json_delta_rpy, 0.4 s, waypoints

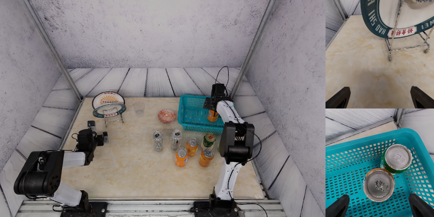R 519 -387 147, 57 -27 -78, -42 -91 1, 87. L 384 329 70, 86 12 -50, 11 -99 -6, 88. Camera -140 -64 884, 66 0 -75, 0 -100 -1

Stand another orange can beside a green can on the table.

{"right": {"position": {"x": 20.9, "y": -10.5, "z": -48.4}, "rotation": {"roll": -0.2, "pitch": 0.3, "yaw": -4.9}, "grip": 1.00}, "left": {"position": {"x": 0.0, "y": 0.3, "z": 0.1}, "rotation": {"roll": 0.1, "pitch": 0.0, "yaw": 0.0}}}
